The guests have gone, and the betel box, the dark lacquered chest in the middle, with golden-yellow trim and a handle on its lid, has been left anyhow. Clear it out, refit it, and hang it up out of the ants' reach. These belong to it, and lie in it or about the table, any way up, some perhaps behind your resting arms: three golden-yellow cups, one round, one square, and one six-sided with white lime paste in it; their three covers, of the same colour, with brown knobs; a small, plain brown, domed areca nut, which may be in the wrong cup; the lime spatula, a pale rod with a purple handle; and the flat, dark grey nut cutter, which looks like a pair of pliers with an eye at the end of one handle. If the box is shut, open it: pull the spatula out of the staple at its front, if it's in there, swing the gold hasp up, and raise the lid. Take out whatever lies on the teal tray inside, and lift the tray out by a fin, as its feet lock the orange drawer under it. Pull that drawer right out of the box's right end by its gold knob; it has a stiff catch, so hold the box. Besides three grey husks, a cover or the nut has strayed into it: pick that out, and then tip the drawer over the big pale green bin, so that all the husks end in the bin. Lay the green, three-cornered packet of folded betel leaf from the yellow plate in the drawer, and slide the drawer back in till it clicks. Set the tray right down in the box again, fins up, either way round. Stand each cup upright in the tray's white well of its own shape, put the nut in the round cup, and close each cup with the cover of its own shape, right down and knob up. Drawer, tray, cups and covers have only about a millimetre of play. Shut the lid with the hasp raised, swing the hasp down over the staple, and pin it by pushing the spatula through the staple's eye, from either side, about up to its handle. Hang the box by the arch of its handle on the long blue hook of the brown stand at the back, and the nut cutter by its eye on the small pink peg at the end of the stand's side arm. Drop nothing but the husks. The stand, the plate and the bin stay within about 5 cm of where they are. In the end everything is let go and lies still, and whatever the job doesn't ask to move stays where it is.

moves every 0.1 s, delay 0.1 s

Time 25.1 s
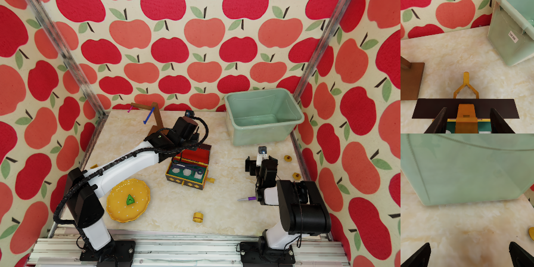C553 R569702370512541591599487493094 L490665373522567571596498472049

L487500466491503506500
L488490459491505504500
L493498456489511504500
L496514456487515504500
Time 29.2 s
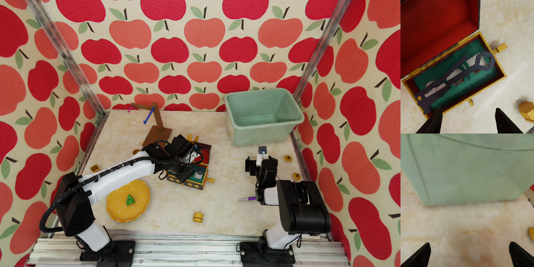C553 R569702370512541591599487493094 L485687343525593526565504424061

L511511499495529507500
L511510499494529507500
L511510498494529506500
L512510499494529506500
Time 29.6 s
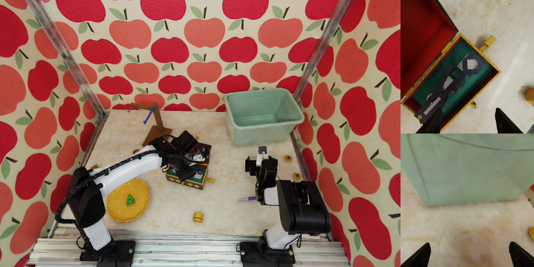C553 R569702370512541591599487493094 L488689344524596515538504408061

L511510499494529506500
L510510499494529506500
L509511498494529506500
L508511498493528507500
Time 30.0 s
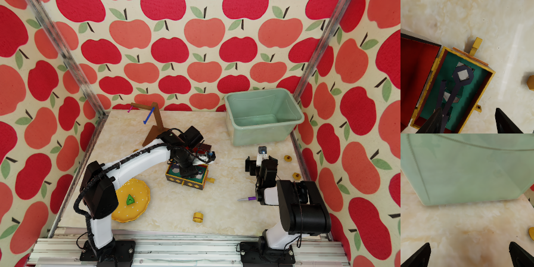C553 R569702370512541591599487493094 L492689344523597507515503401061

L507512498493528507500
L508512500494526507500
L507512499494523506500
L505511498495518505500
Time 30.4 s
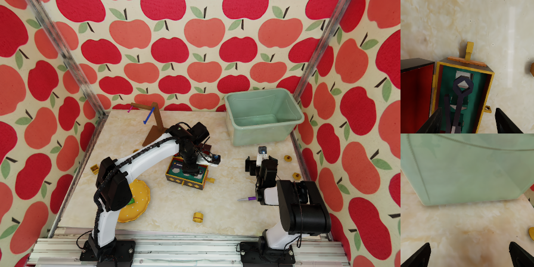C553 R569702370512541591599487493094 L496690347519598499486502401061

L504511498495513504500
L504511498496509503500
L506510500496506502500
L507511501497505501500
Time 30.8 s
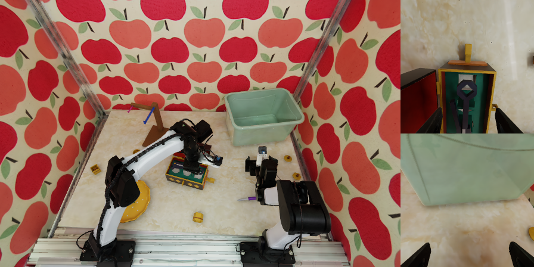C553 R569702370512541591599487493094 L497690348517598497476501403061

L507511502497504501500
L505512500497503501500
L504512499496501501500
L502512498496501501500
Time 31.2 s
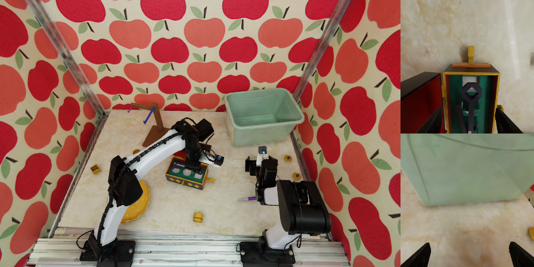C553 R569702370512541591599487493094 L499689349518598498473503404061

L502512498496500501500
L503512498496500501500
L503512497496500501500
L502511498496500501500
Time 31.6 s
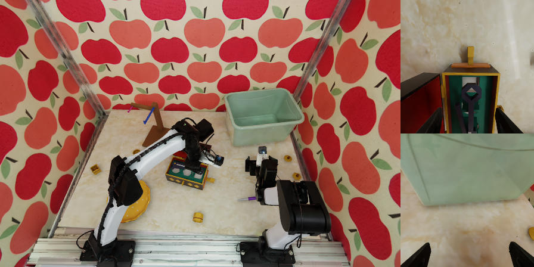C553 R569702370512541591599487493094 L499690349518598497472502404061

L501506499
hold
L501497499
L500498499
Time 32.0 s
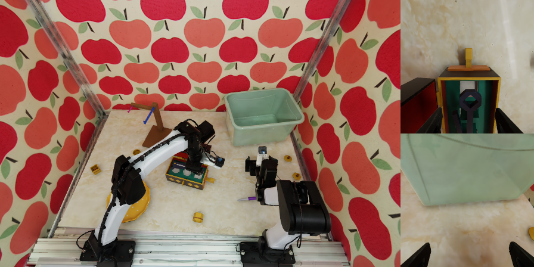C553 R569702370512541591599487493094 L499693348517598494472499404061

hold
hold
L501502502503500504500
L502506503506500508500
L502510503506500508500
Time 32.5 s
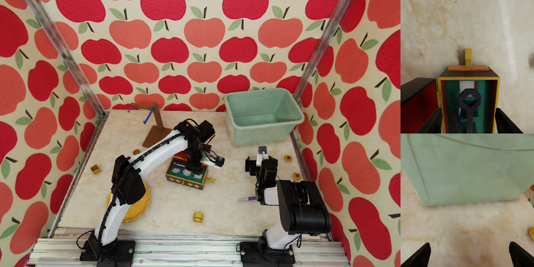C553 R569702370512541591599487493094 L500692349516599495472500404061

L500516500504499508500
L497517500503499507500
L496517502502498506500
L496516502502498505500
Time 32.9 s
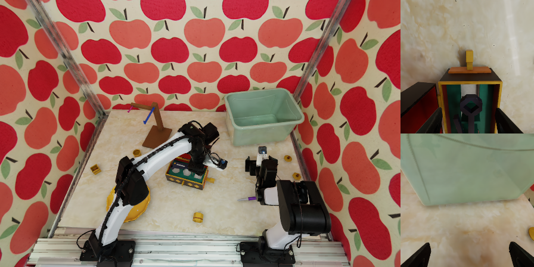C553 R569702370512541591599487493094 L501694348512599497471501404061

L496516501501499504500
L496516500501499505500
L495515500501499504500
L497512501501499504500
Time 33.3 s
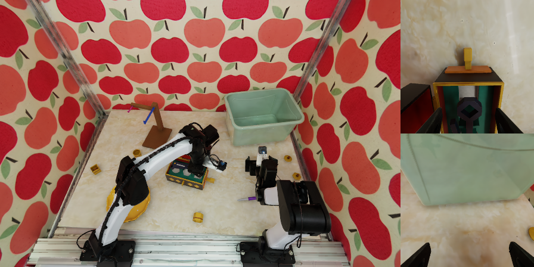C553 R569702370512541591599487493094 L500697348510599497471500404061

L497511500501499504500
L498507501502499503500
L498507501502499503500
L498507501502499503500
L498507502502499503500
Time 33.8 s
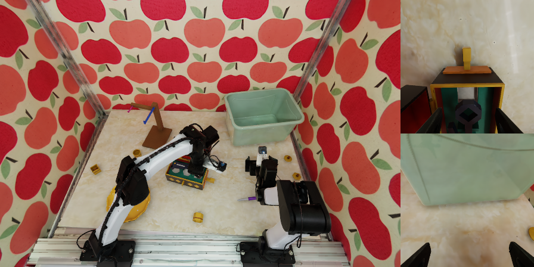C553 R569702370512541591599487493094 L500698347509600496471499404061

L498506501
L498505501
L498504501
L499502501
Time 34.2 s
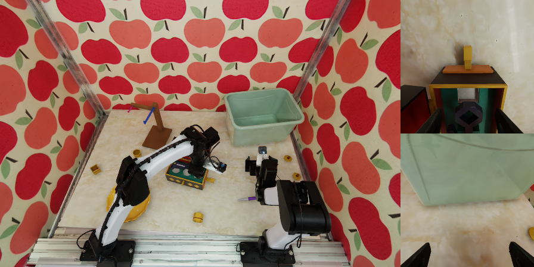C553 R569702370512541591599487493094 L499699348507600498472500404061

hold
hold
hold
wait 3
L500499500500500499460
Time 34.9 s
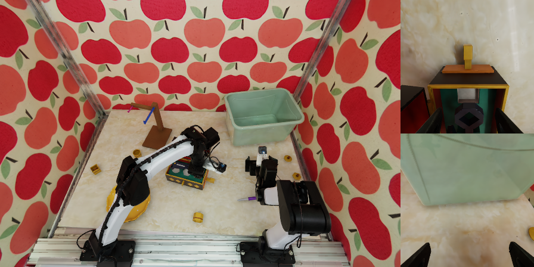C553 R569702370512541591599487493094 L499700348507600498472500404061

L500499500500500499460
L500499500500500499460
L500499499499500499471
L500499499499500499471
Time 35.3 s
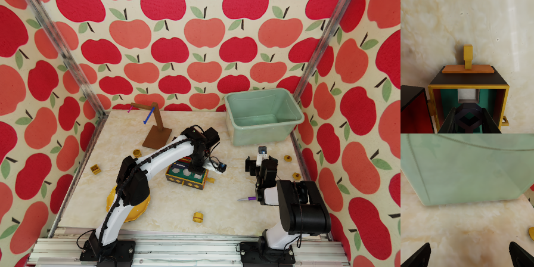C553 R569702370512541591599487493094 L499700348507600498472500404029

L500499499499500500471
L504493501500500498490
L507487503501500496490
L502476502504497492490
L496466500506495489490
L481456493508491484490
